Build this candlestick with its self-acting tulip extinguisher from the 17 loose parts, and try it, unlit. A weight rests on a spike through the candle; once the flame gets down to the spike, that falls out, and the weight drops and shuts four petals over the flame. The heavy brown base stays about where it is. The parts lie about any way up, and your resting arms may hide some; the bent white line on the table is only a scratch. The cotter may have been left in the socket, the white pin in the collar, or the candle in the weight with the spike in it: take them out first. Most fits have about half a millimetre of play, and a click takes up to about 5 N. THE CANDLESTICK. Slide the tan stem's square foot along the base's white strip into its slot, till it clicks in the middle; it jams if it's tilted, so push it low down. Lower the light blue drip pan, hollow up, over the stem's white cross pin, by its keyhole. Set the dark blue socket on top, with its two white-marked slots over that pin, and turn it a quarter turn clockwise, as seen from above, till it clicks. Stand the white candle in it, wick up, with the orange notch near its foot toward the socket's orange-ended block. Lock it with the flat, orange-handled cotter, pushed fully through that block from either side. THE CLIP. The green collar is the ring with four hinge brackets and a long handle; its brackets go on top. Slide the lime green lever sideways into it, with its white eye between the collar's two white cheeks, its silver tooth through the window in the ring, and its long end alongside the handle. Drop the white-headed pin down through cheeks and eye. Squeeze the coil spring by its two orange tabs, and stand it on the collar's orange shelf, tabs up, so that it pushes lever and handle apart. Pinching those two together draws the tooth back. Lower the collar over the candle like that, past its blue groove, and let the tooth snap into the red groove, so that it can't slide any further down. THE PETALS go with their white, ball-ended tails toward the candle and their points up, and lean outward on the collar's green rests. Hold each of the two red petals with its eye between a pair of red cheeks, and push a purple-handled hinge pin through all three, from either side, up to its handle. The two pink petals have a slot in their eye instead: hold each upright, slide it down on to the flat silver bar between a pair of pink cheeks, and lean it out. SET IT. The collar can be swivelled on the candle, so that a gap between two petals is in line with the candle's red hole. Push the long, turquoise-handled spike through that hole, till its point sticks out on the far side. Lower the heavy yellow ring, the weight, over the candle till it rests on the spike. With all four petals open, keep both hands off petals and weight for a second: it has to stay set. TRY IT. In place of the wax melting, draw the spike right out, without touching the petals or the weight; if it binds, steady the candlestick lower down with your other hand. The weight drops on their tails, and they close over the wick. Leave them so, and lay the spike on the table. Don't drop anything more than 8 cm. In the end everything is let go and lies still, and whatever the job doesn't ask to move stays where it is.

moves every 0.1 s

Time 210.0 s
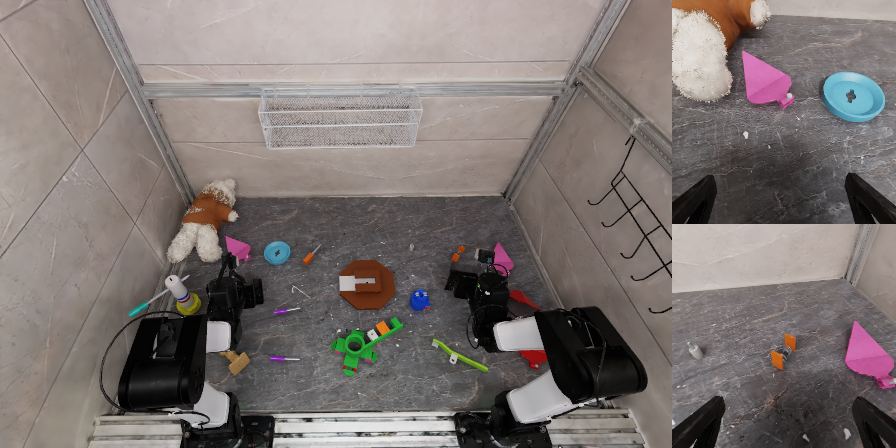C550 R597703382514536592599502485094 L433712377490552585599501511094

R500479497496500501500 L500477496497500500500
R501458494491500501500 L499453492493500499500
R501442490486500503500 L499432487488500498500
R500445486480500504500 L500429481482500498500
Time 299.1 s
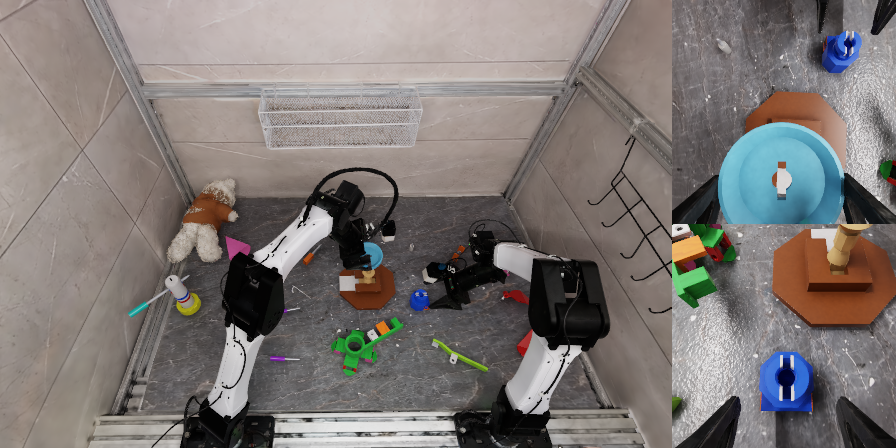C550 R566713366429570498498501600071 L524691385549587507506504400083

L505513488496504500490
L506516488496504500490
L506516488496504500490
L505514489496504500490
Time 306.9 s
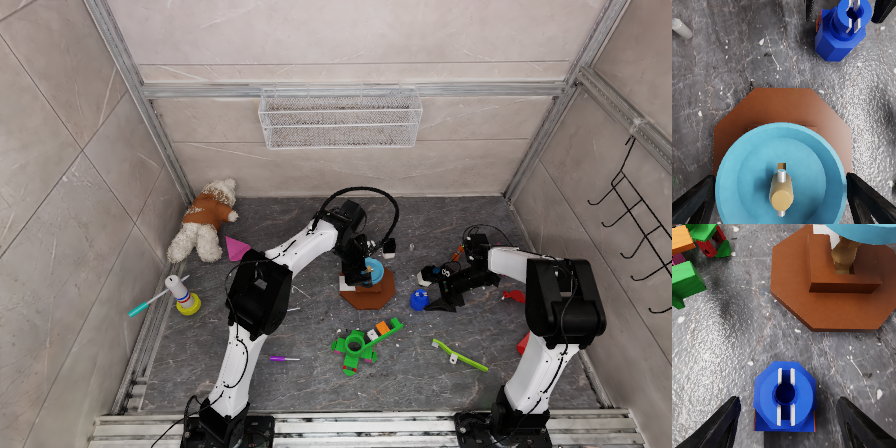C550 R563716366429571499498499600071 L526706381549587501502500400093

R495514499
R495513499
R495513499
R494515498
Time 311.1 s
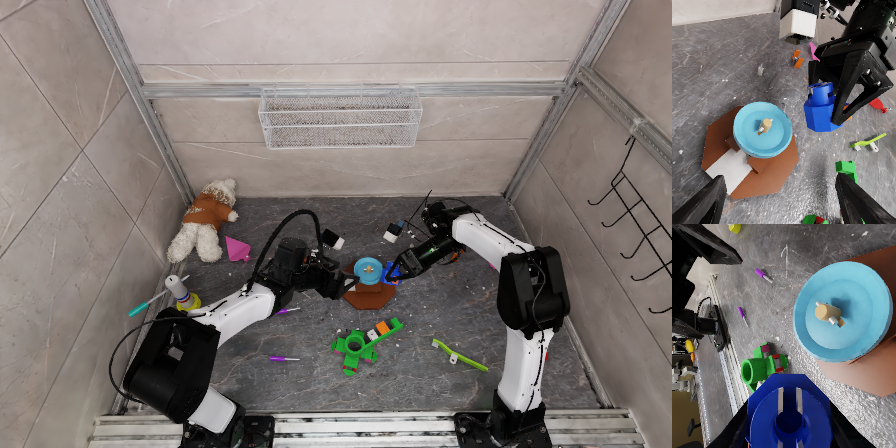C550 R536694369424561476543574551046 L510686369580545541558464427078

R479473501474515502490 L494474505501480477495
R479474502475515502490 L493474504501479478495
R478476503475516502490 L494474503501479478500
R478478503475516502490 L493474503501479477500
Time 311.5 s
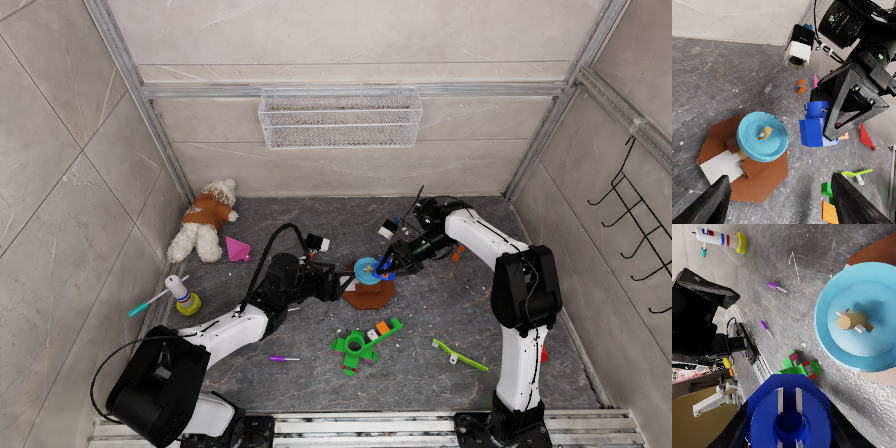C550 R530689368421555473550583525046 L507682367577532555563451440073

R478479504475515502490 L491474503501479477500
R477479507477515502490 L490475503501478477495
R477478509478515503490 L489474502501478477495
R477478509478515503490 L488474502500478477500
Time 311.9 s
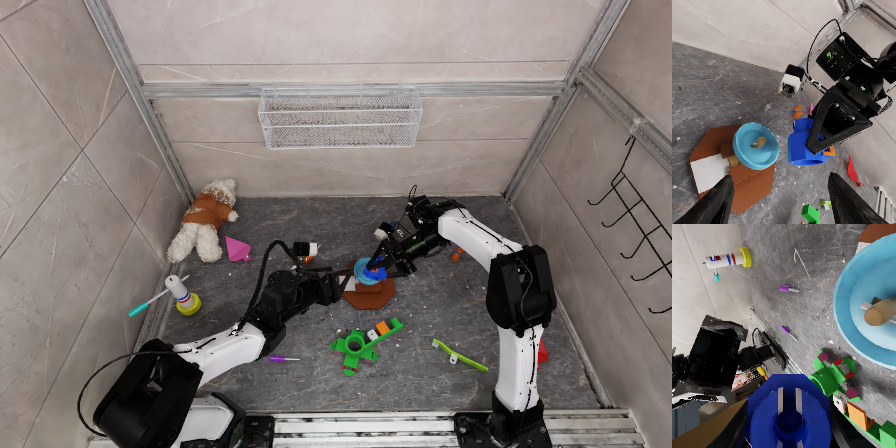C550 R524686368418549471553585495046 L505678365570520568563438453068

R476477510478515503490 L486475502500477477500
R476477511479515503490 L485477502500477478500
R476476511479515503490 L484479501499477478500
R476476511480515504490 L486484503500482484500
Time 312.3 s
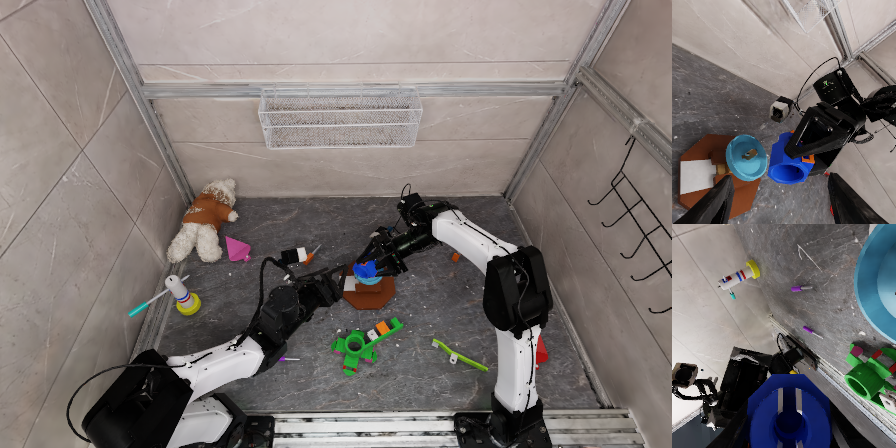C550 R518683369414544473551579466046 L502673363559510580558426466068

R477475510480515504490 L488488505501488489500
R477474509480515504490 L491493506501492493500
R478470508481515504490 L495497504501495496500
R484468508489511505490 L497498503502497497500
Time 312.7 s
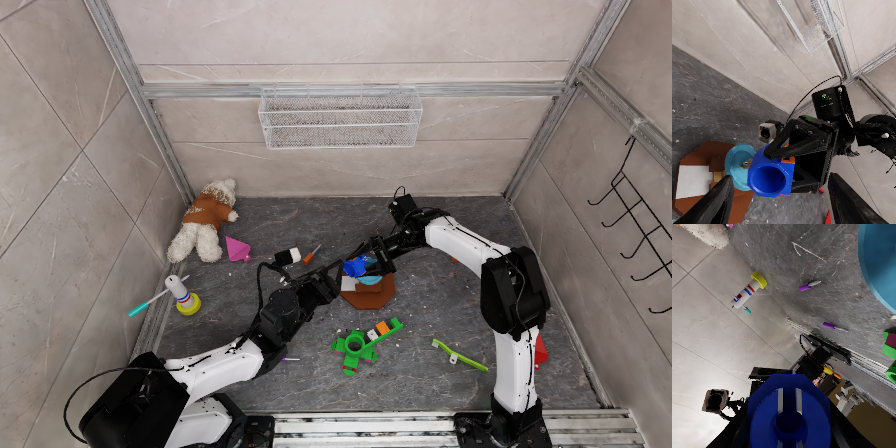C550 R512684370412540474547567442046 L500671364553507584556422471068

R486465507492510505490 L498498502502498498500
R487464508494509505490
R487467506494509505490
R489469505497506505490 L501503501
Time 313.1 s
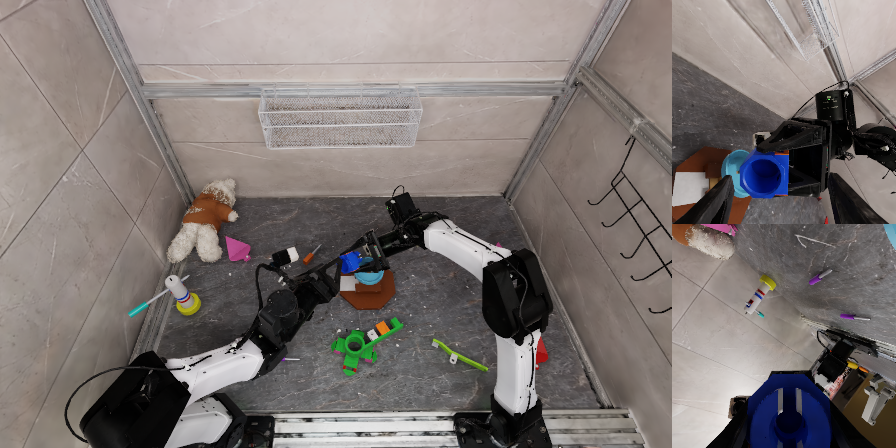C550 R507681371409536478540556427046 L499669365552504585555422470068

R491470504499506505490 L501504500
R492470505499505505490 L501503499
R492470505499506505490 L501502499
R490470505499506505490
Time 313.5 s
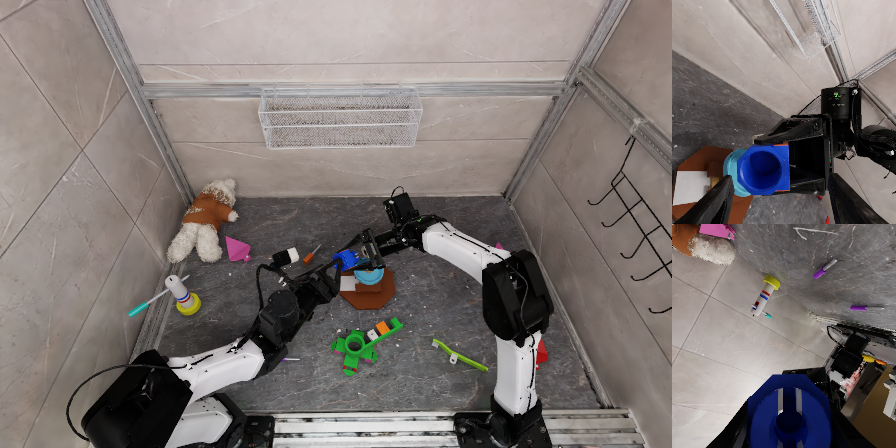C550 R505680371408534479536549421046 L499670365552504585555422470068

R491470504500505505490
R494471504504504505490
R497472504506503504490
R499474504508502504490
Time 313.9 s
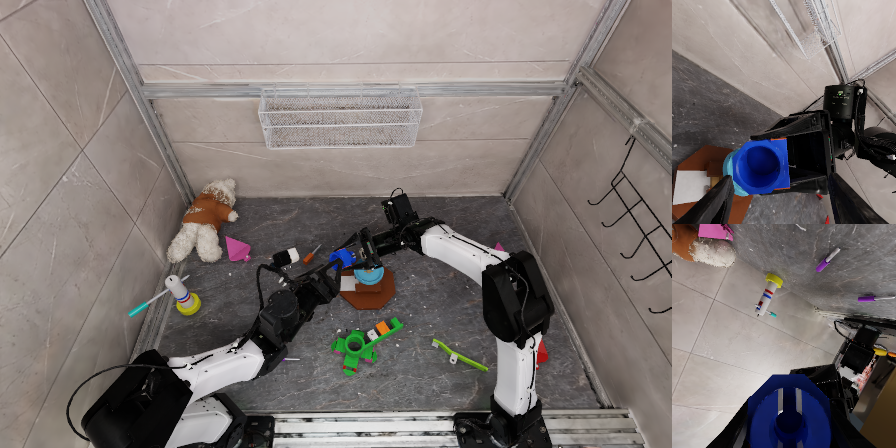C550 R503679371408533480533543416046 L499670365552504585555422470068

R500475504509501504490
R500475504510501504490
R500475504510501504490
R500478504509501504490
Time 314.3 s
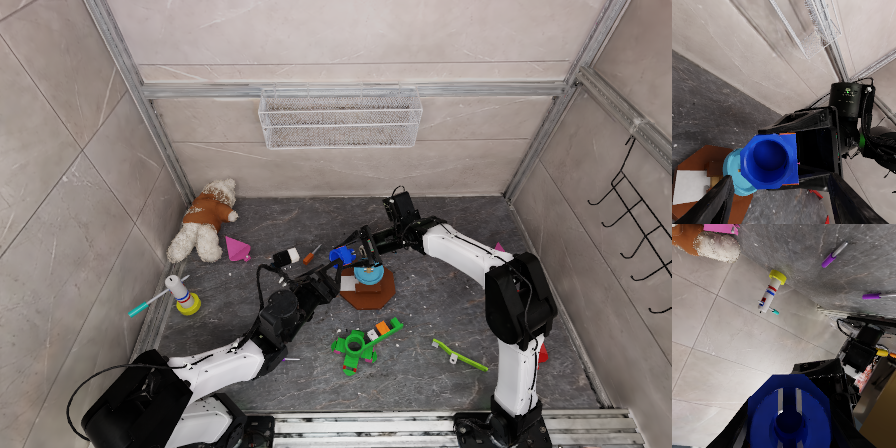C550 R503675371407531482532546417046 L499670365552504585555422470068

R500485504507501502490
R500495504503501501490
R500502503
R500503503
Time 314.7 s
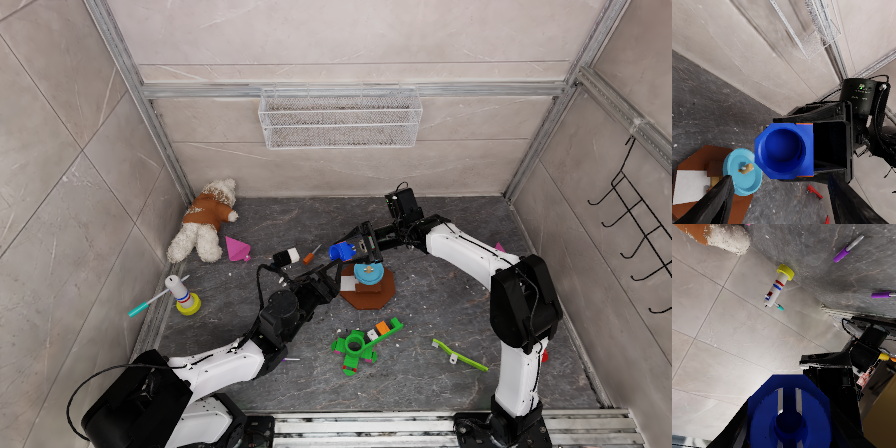C550 R503672372406530484530551419046 L499670365552504585555422470068

R500503502
R500503501
R500503501
R500503501
R500503501
R500503501
R500503501
R500502501
R500502500
R500502500
R499502500
R500502500
R500502500
R500502501
R500502500 L505500509
L508499515
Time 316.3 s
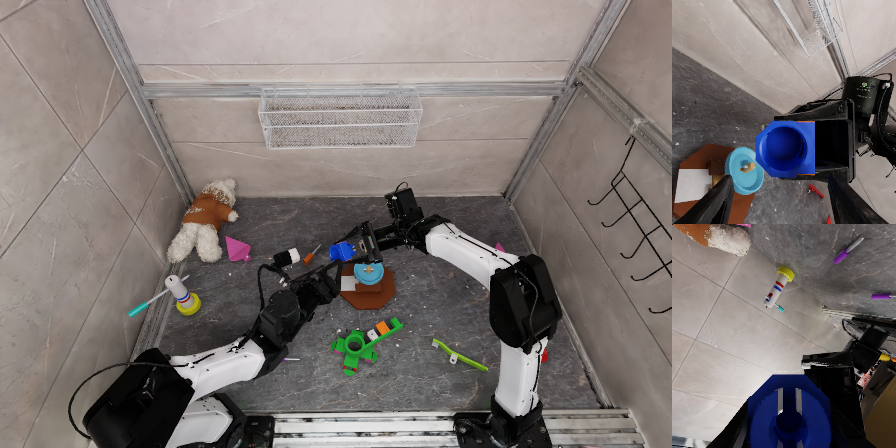C550 R503672372406530484530551419046 L500673365552507585556422472068

L510495520
L508483518504500497500
L508479515506500496500
R499500498 L506479515506500496500
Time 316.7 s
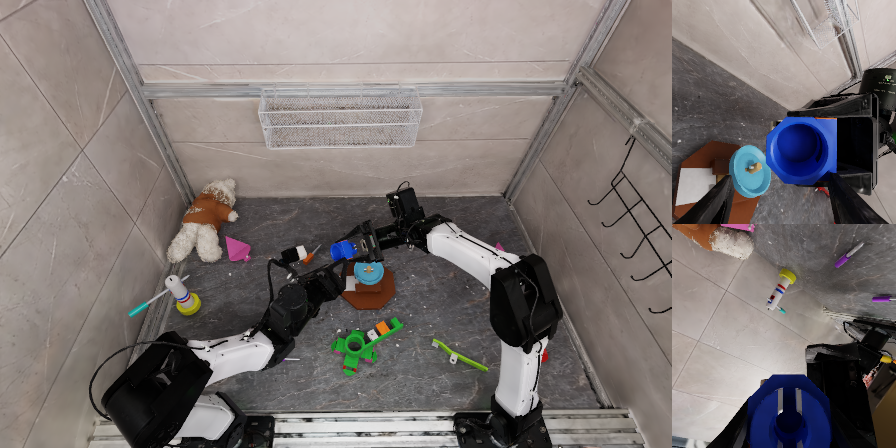C550 R504673373406531486529551419046 L503676369552510585558423474068

R497500496 L507479515506500496500
R496499494 L505478512506500496500
R495498491499497501490 L506477512506500496500
R494498490499496501490 L506477513506500496500
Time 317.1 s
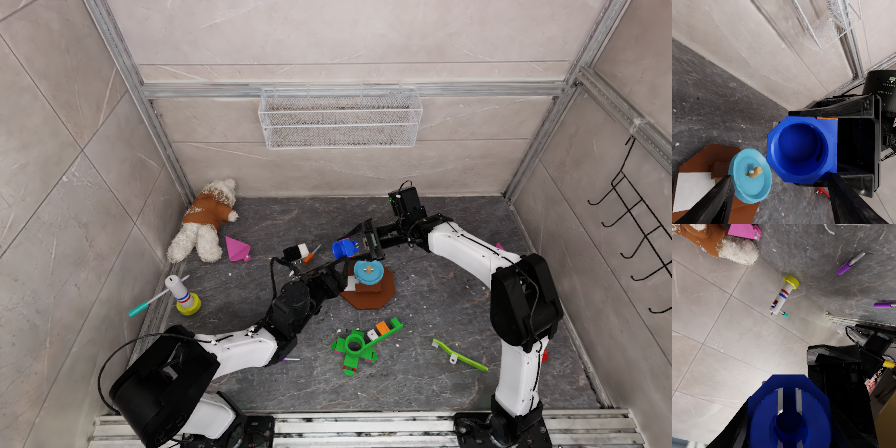C550 R505673375406532489527552419046 L504676371552510585558423474068

R494498489499496501490 L508477515506500496500
R493497487498495501490 L508476515506500496500
R491497485498494502490 L506476512506500496500
R489496482498493502490 L505475510506500495500
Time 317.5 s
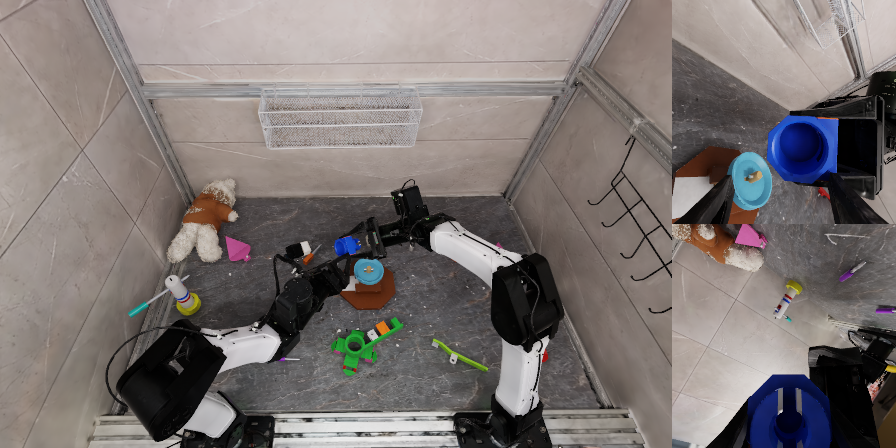C550 R506674377406533491526552419046 L505676372551511585558423474068

R489496481497493502490 L504475509506500495500
R489496481497493502490 L504475509506500495500
R489496481497493502490 L504475509506500495500
R489496481497493502490 L504475509506500495500
R489496481497493502490 L504475509506500495500
R489496481497493502490 L504475509506500495500
R489497482497493502490 L500475500506501496500
R490497483497492503490 L497475494506501495500
R490497483496492503490 L495475490506501495500
R491498484496493502490 L492477488506500496500
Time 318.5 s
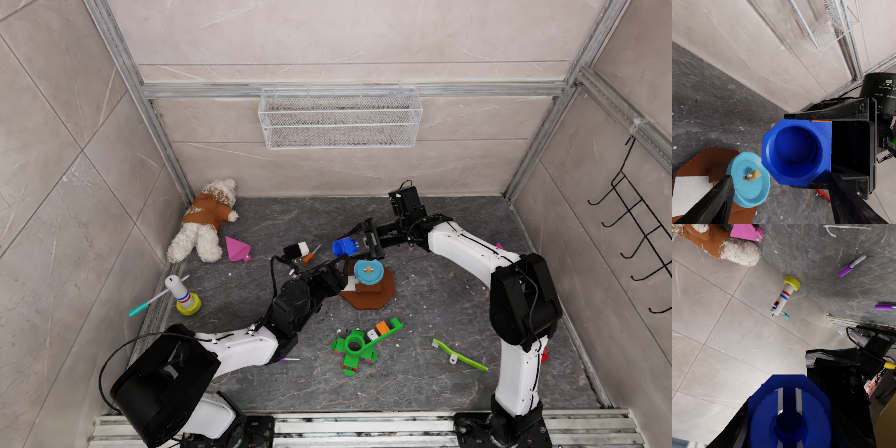C550 R505673376406532489527552419046 L504675371552509585558423474068

R494498487497495502490 L491481489505500496500
R499496495499497501490 L492488489503500498500
R502496499 L493491490
R502496499 L494491491
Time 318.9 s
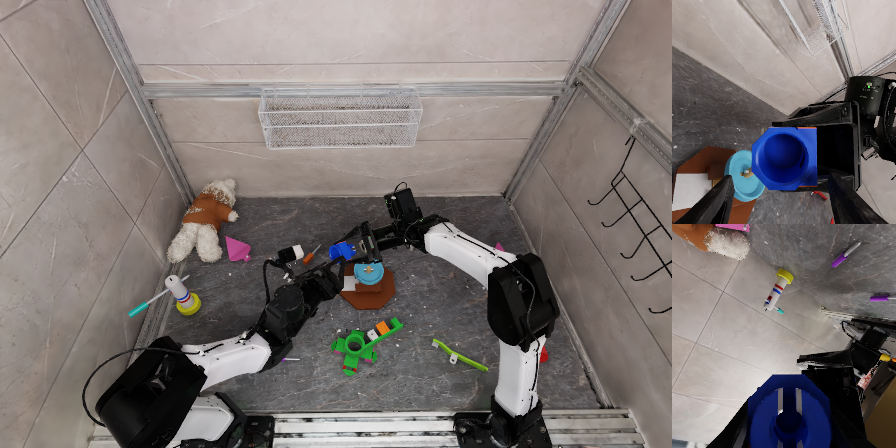C550 R503674373406531484531549418046 L501672368552506585556422472068

R502496500 L494492491
R502498500 L494493492
R501498501 L495494493
L497494495
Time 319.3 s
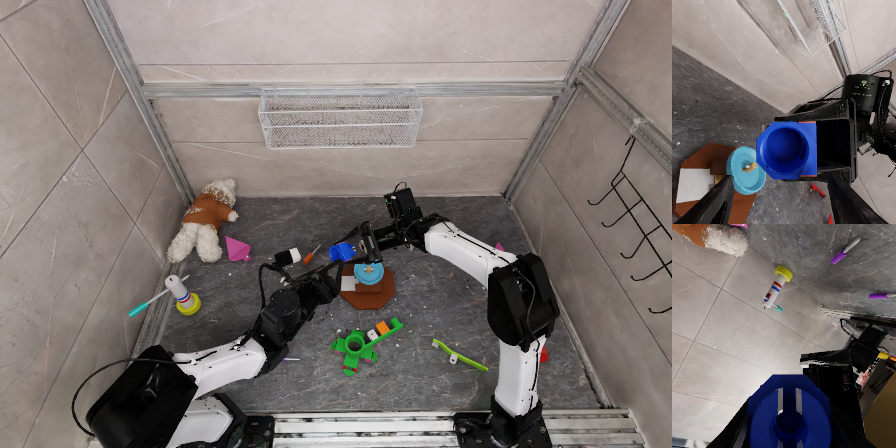C550 R503673372406531483531550419046 L500672365552506585556422471068

L498494497
L498493499
L498492499
L498492499
L498492499
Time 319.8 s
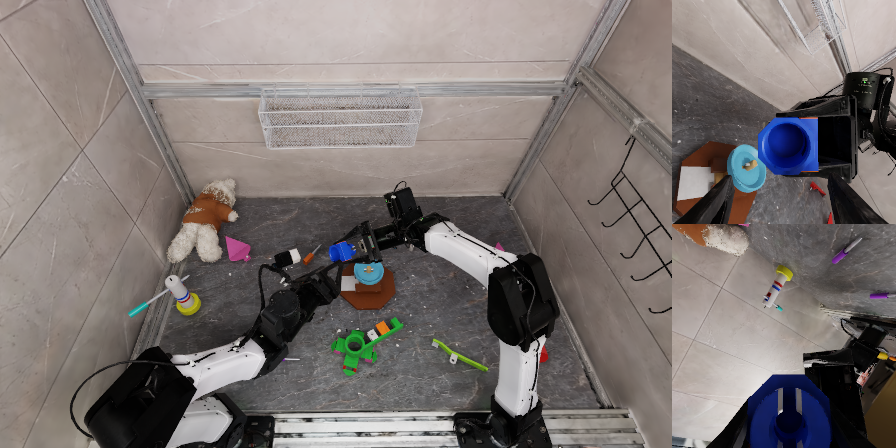C550 R503673372406530483531550419046 L500672365552506585556422471068

L498493500
L499496500
L499498500
hold
hold
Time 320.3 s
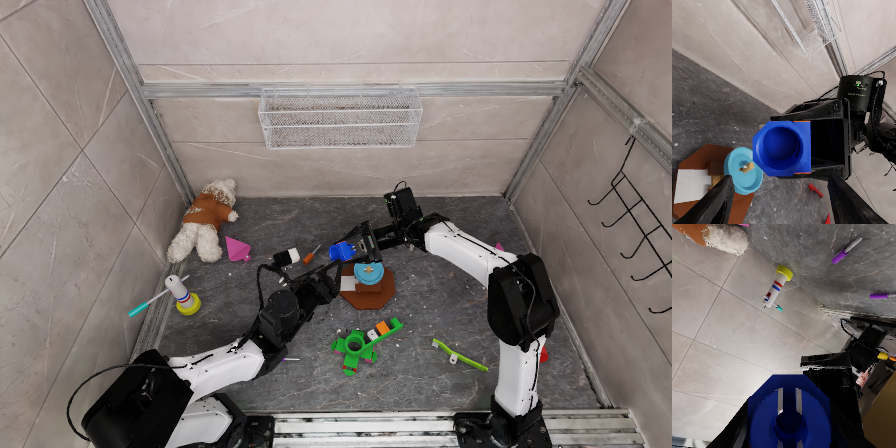C550 R503673372406530483531550419046 L500671365553505585555422470068

hold
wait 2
L503500507500498499500
L505500513
L509500518
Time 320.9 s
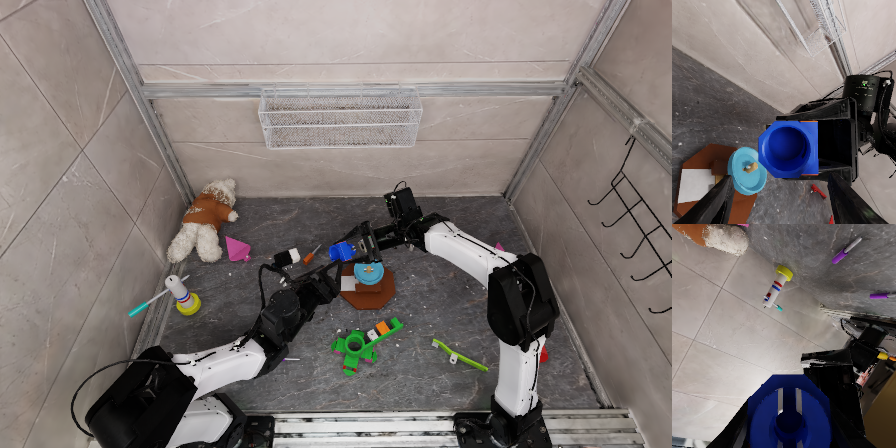C550 R503673372406530483531550419046 L500673366551507585557423472068

L511494520
L509488516502499497500
L508487514502499496500
L508490513502499497500
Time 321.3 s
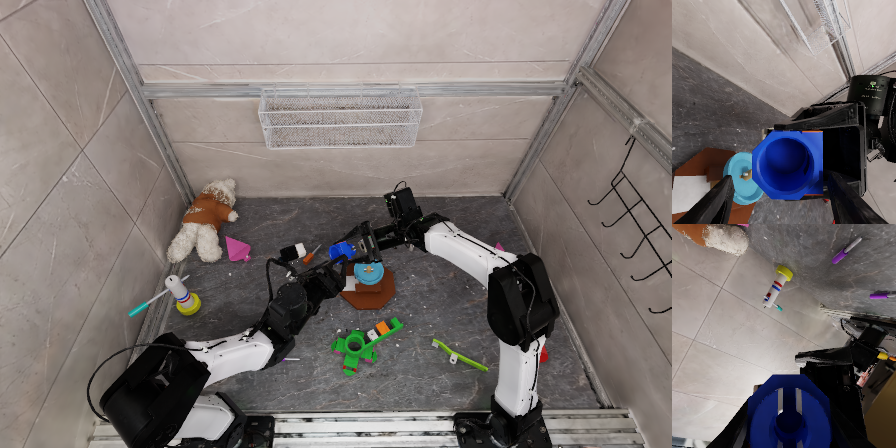C550 R503673372406530483531550419046 L503672369551507586557423472068

L508493514501500497500
L506494511501500497500
L505492511502500497500
L506491512502500497500
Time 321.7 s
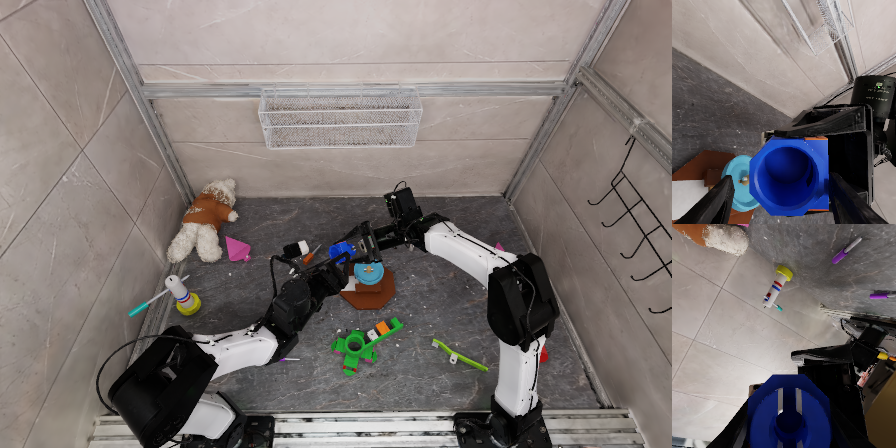C550 R503673372406530483531550419046 L504673372551508586557423473068

L507491513502500497500
L507492512502500497500
L505492510502500497500
L504493508502500497500
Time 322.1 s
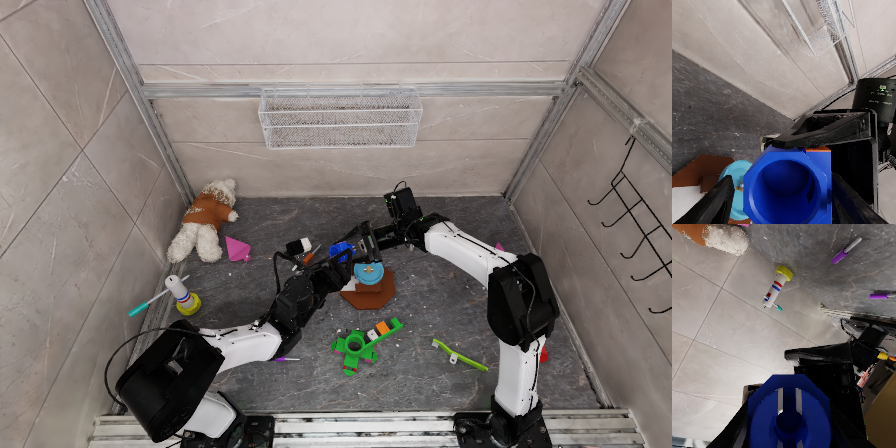C550 R503673372406530483531550419046 L505673373551507586557423473068

L503492507502500497500
L503492506502500497500
L503492506501500497500
L502492506501500497500
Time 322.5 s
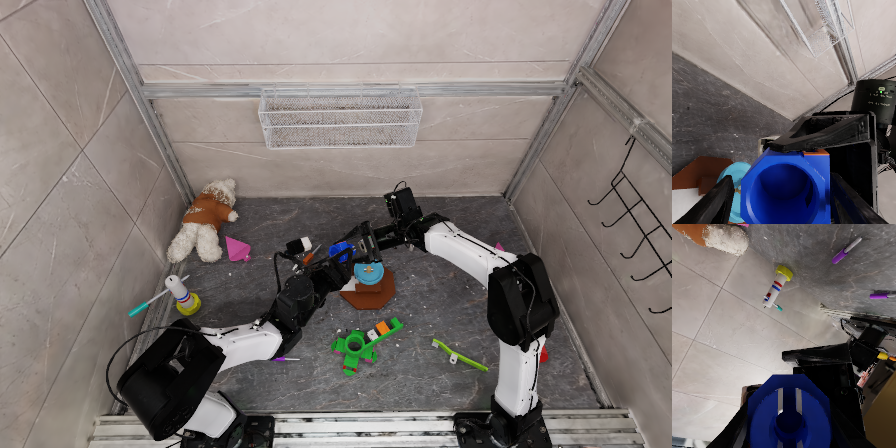C550 R503673372406530483531550419046 L505672374551506586557423472068

L502494505
L501497502
hold
hold
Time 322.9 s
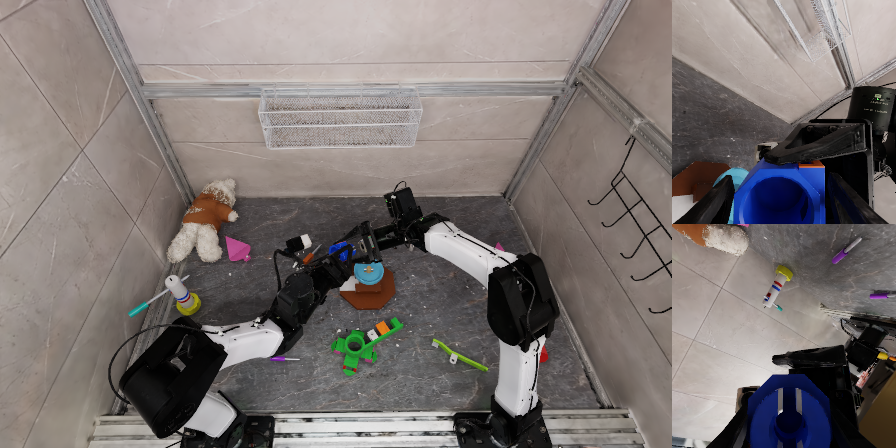C550 R503673372406530483531550419046 L506671375550505586556422472068

hold
L500500500500501500467
L500500500500501500467
L500500500500501500483
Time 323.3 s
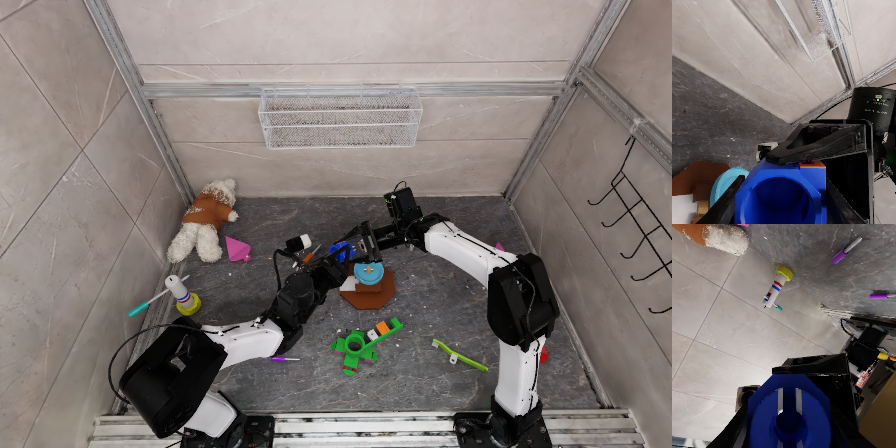C550 R503673372406530483531550419046 L505671375550505586555421472050

L501499500501501500486
L501499500501501500486
L501500500501501500486
L501500499
hold
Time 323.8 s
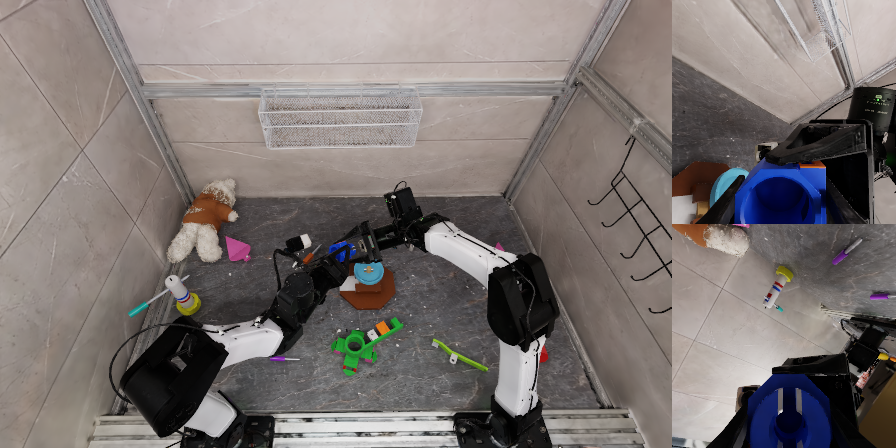C550 R503673372406531483531550419046 L505671375550505586555421472050

hold
hold
R500500499500500501516
R500500499500500501516
R500500499500500501513
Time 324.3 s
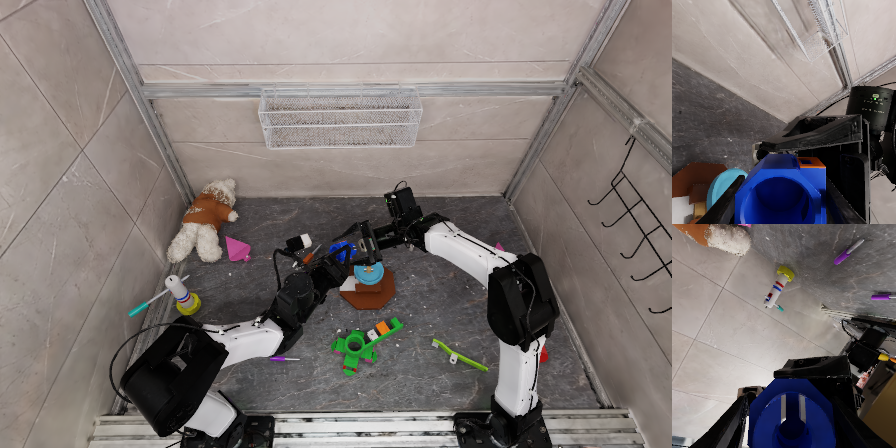C550 R503673373406530483531551420060 L506671375551504586554421471050

R500501498
R501502498 L498503500
R501502498 L498503500
L498503500
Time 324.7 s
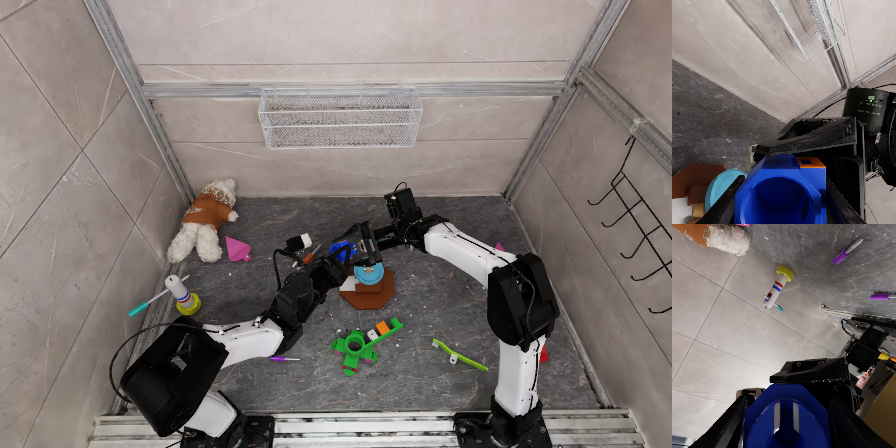C550 R503673372406530483531550419060 L506670375552503586554421470050

L499503500
R500498499 L498503500
R500498499 L498503500
R500498499 L499503500
R500498499 L499503500
R500498499 L499502500
R500497500 L499502500
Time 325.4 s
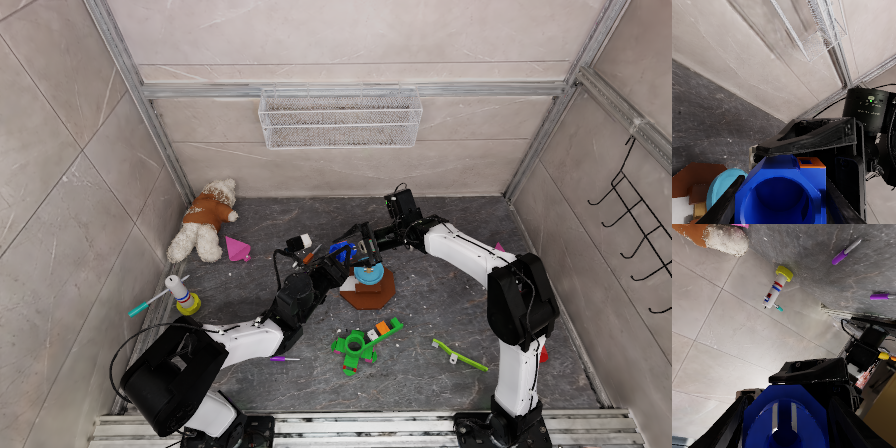C550 R503674372406530483531550419060 L506671375552504586555422470050

R500497500
R500497500
R500497500
R500497500
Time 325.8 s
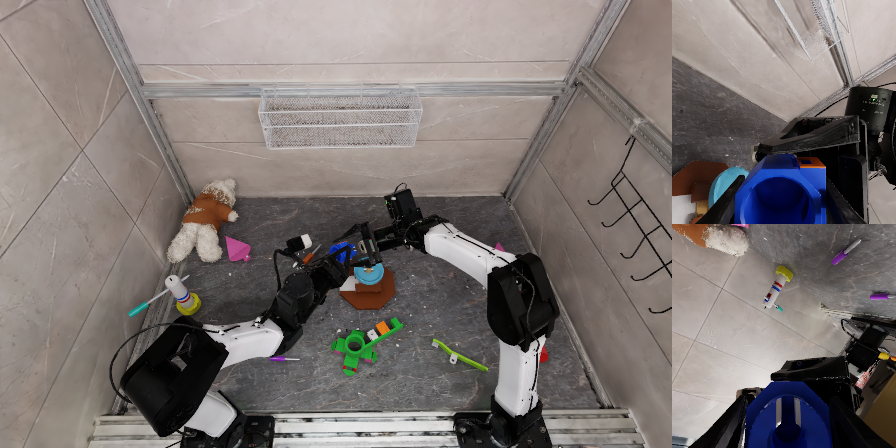C550 R503674372406530483531550419060 L506671375552505586555422471050

R500497500
R500497500
R500497500
R500497500
R500498500
R500498500
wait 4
R509497502
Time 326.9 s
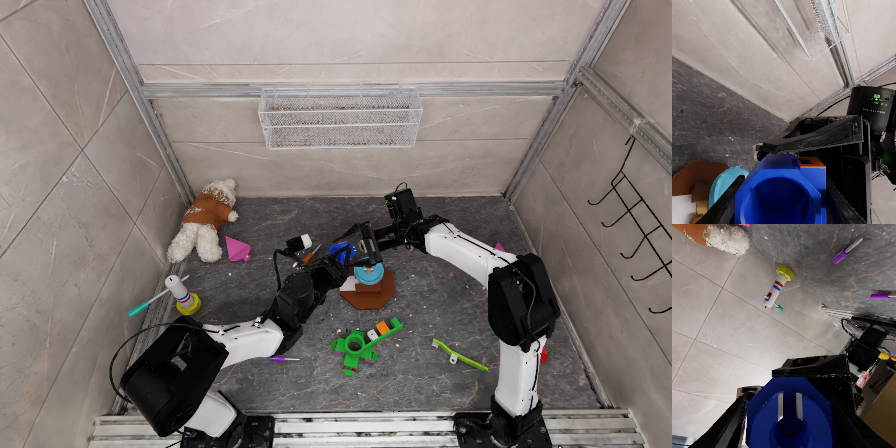C550 R503673372406530483531550419060 L506671375551505586555422471050

R517495503
R530492505501501499500
R539489506503501498500
R543493503508504494500
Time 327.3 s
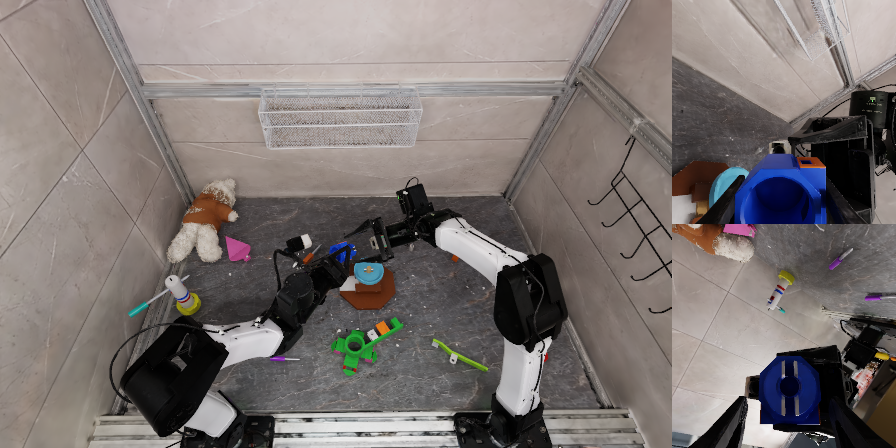C550 R512671375406531486529550418060 L506671375551505586555422471050

R543499497512506490500
R541507494515509486500 L506502502495500506490
R540516494516511483500 L511506503491500513490
R540523499516513481500 L515506506488500518490
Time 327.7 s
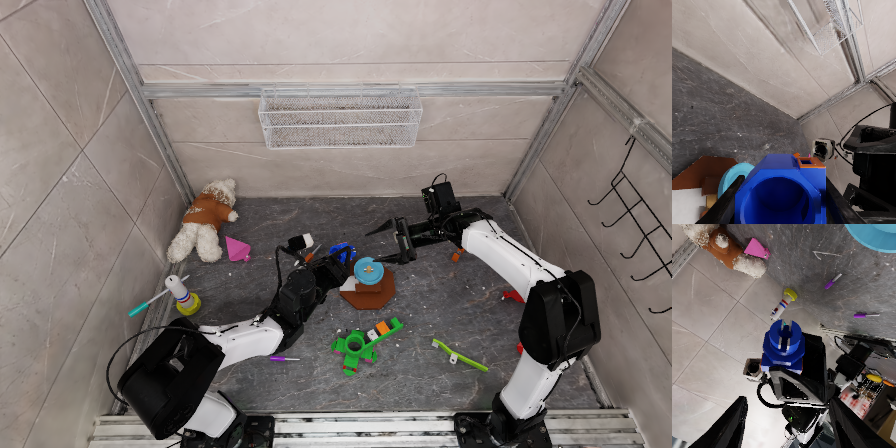C550 R524668373409541500527560425060 L507673376550512586560424476050

R541526503516514480500 L518506507486500521490
R542525506516514480500 L517513506484500524490
R542523507518514480500 L514520505482500526490
R542520508519514480500 L513526504481499527490
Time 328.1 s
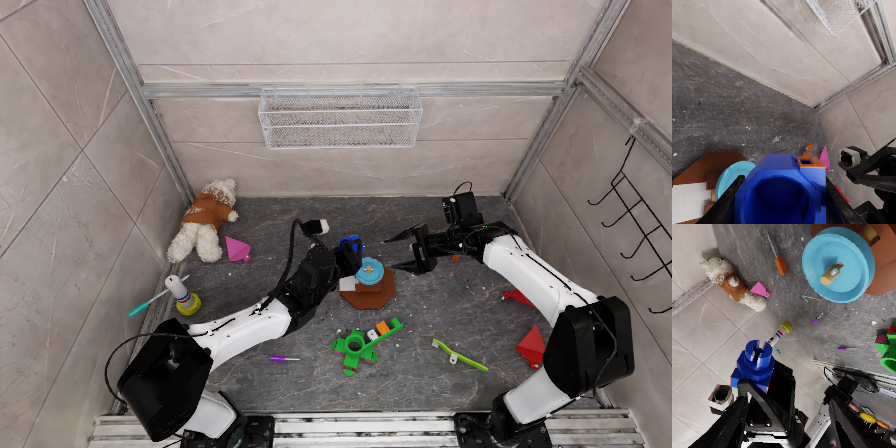C550 R536672371418554519528566430060 L512669379547530583573434483050

R543520508519515480500 L512532504480499528490
R543518510519515480500 L512535502479499529490
R544518511519515480500 L510533501480500528490
R544517511519515480500 L509530501480499528490
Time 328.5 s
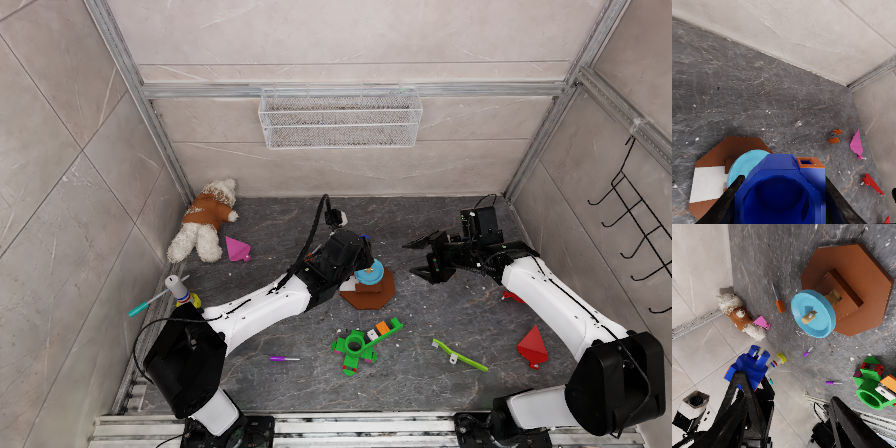C550 R548674370431561539530573439060 L518674381537553576586450493050

R545517511520515480500 L508529500481499528490
R546516511520515480500 L507528499481499529490
R547514511520515480500 L505529498480499529490
R547512512520516480500 L503529497480499529490
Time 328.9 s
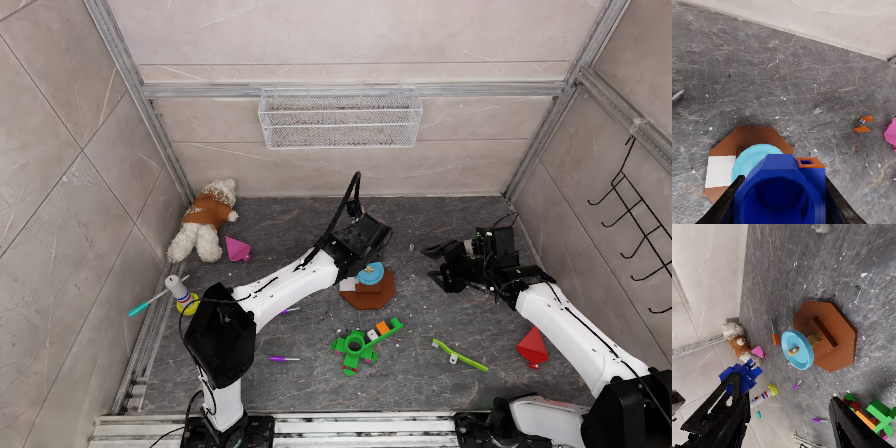C550 R560678370447562558534578448060 L524677384524571567595469499050

R547511511520516479500 L501528496480499530490
R547510511520516479500 L498537494482499528490
R548509511520516479500 L496546492483499526490
R536506511515512484500 L490542489486499520490
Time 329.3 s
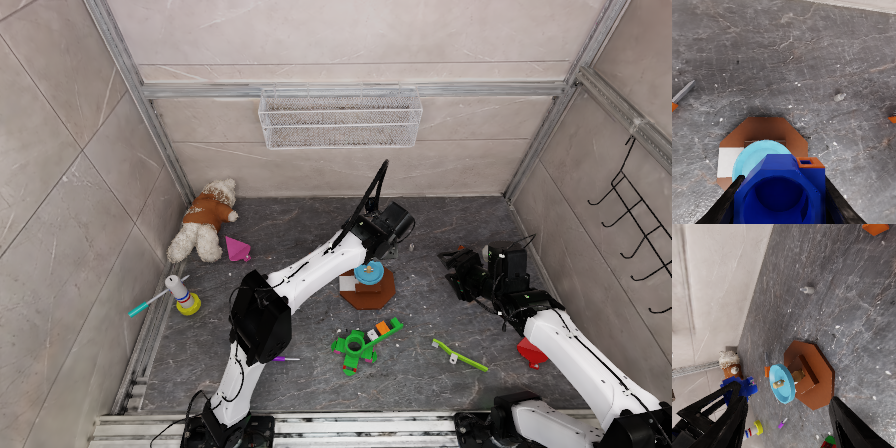C550 R572681370465557574541581457060 L527684386509583556599489502050

R534504511514512485500 L489530490490499515490
R531503510513511486500 L490516492495499509490
R532505507512511486500 L494506496498499506490
R526504507509509489500 L497505497499499505490
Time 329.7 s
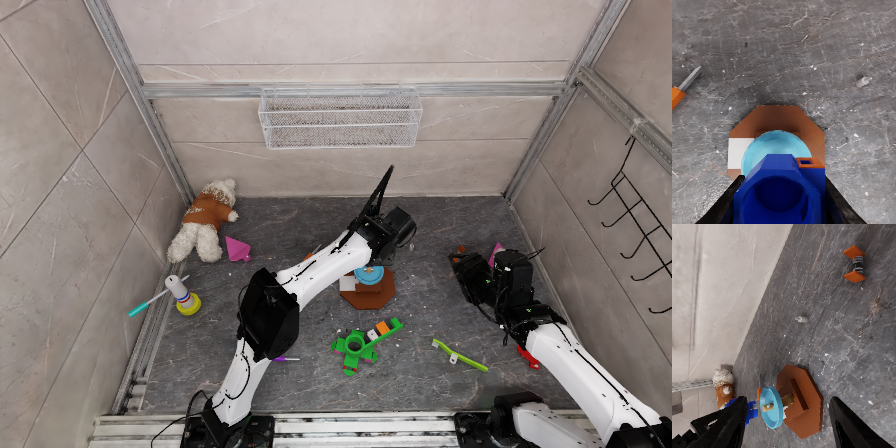C550 R579682370477552582545581462060 L525688384503586551600496502050

R523502507509508490500 L497505497499499504490
R521502507508507491500 L498505498499499504490
R520504505507507491500 L499507499499500503490
R520503505507507491500 L499506500
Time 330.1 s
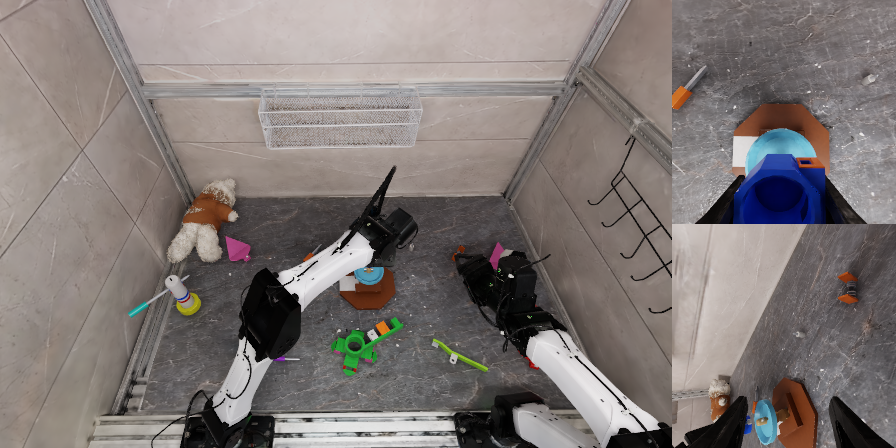C550 R583682371483547586548581466060 L525689383500586551600499502050

R519503505506507492500 L499504500
R519504504506507492500
R518504504506507492500
R515504503504506494500
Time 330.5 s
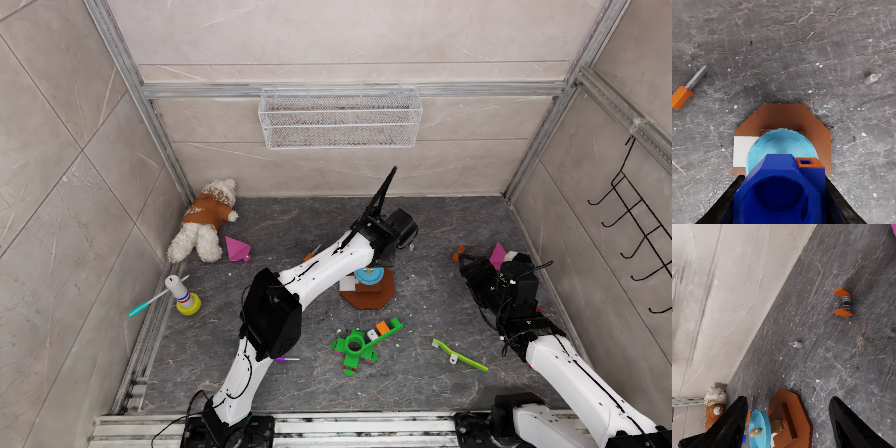C550 R586682371487544589550580468060 L525689383500586551600499502050

R512502504503505495500
R510501504502504496500
R509503503502504496500
R509503503501504496500
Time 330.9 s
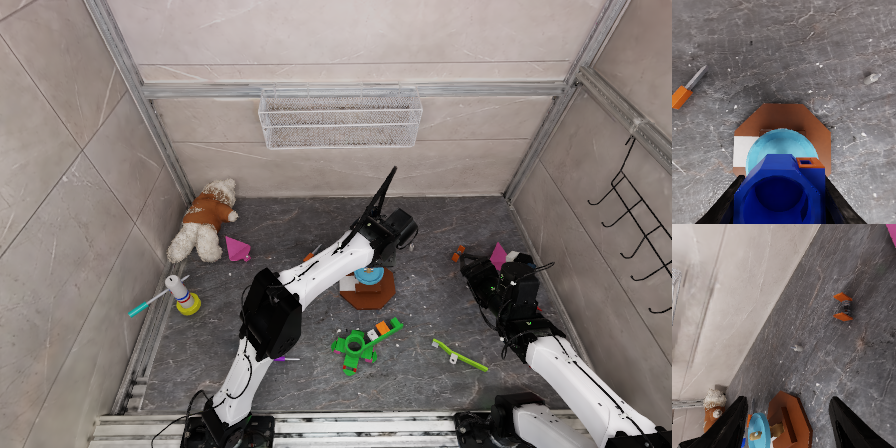C550 R586682371488542590550580468060 L525689383500586551600499502050

R509504503501504496500
R507504502500503497500
R505505502500502498500
R503505501
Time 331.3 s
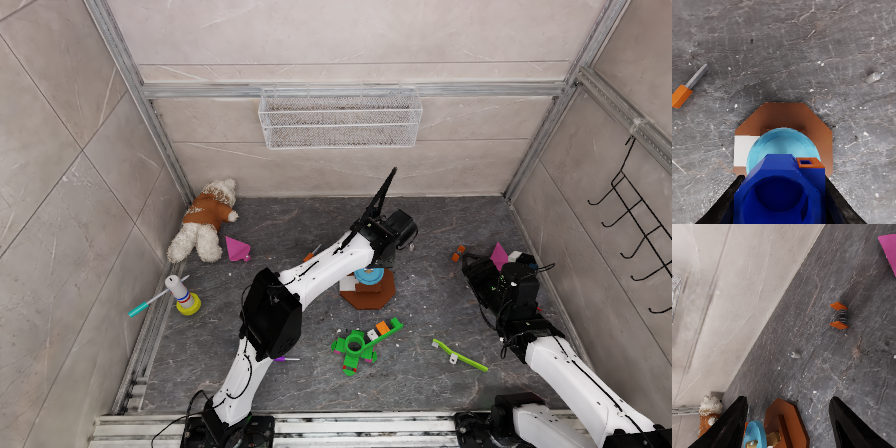C550 R589682372493541591552579468060 L525690383499586550600500502050

R501503501
hold
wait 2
L501502499
L503504498499500500490
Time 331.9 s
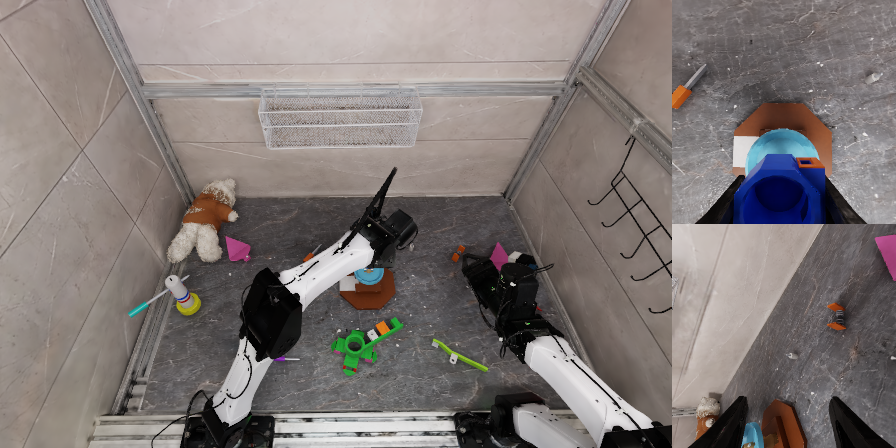C550 R589683372493542591552579468060 L525690383499586550600499502050

L502507498
L503509499
L503508499
L503509499
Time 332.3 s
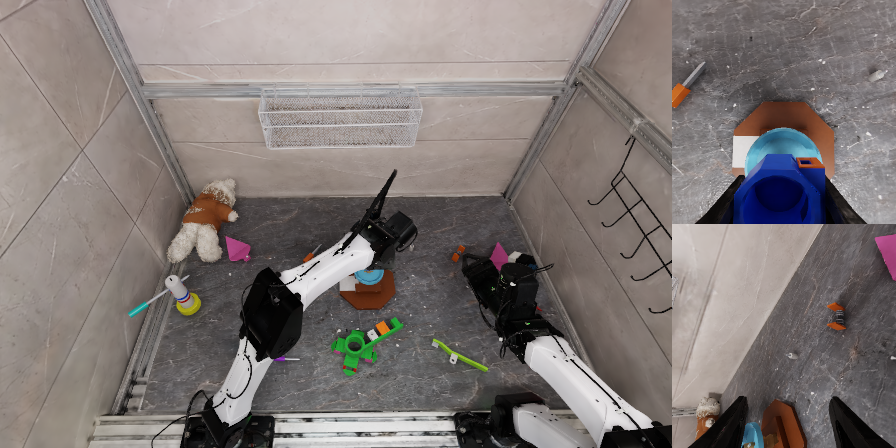C550 R589683372493542591552579468060 L525691383499586550600500502050

L503509499
L502509499
L503505499
L503503499
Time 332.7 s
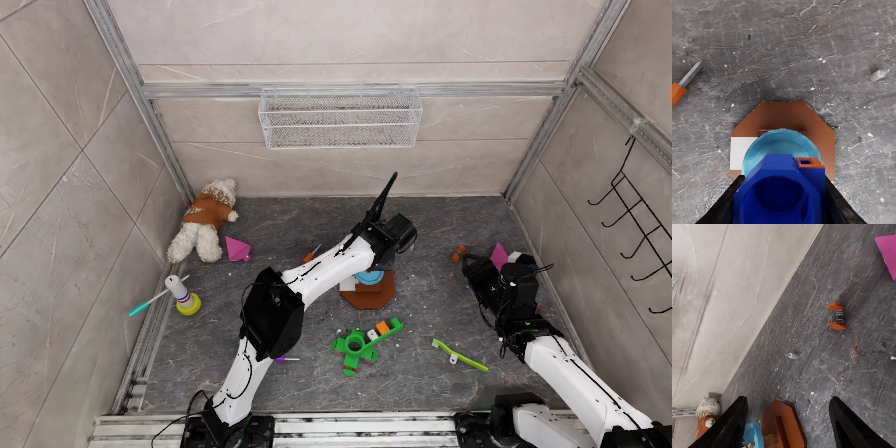C550 R589683372493542591552579468060 L525693383499586550600500502050

L502503499
L502503499
L502503499
L502503499
L501503498
L501502499
hold
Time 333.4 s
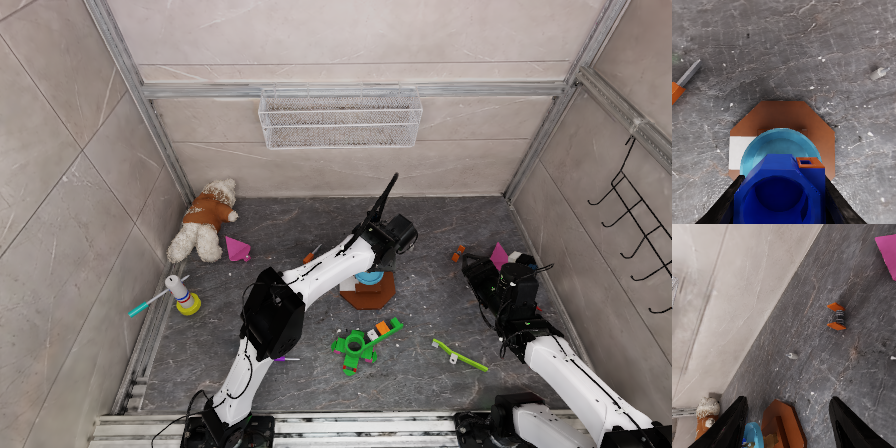C550 R589683372493542591552579468060 L525693383499586550600500502050

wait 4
L500504500
L500507500
L500509500
L500509500
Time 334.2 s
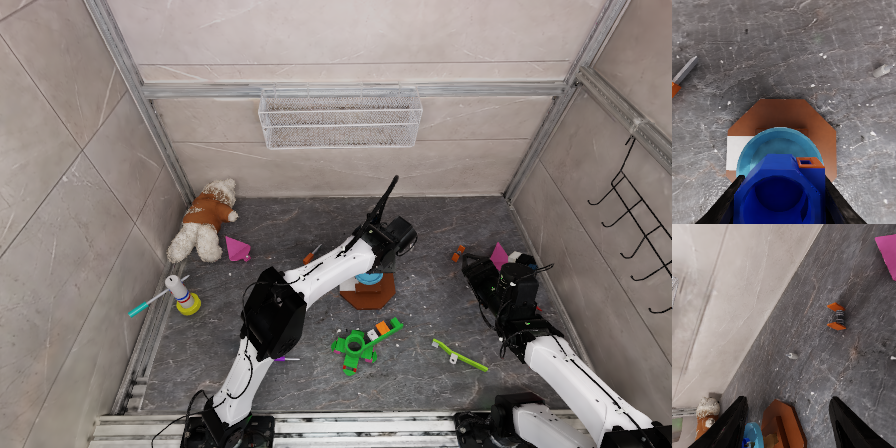C550 R589683372493542591552579468060 L525696383499587550600500502050

L500509501
L500509501
L500507501
L500504501
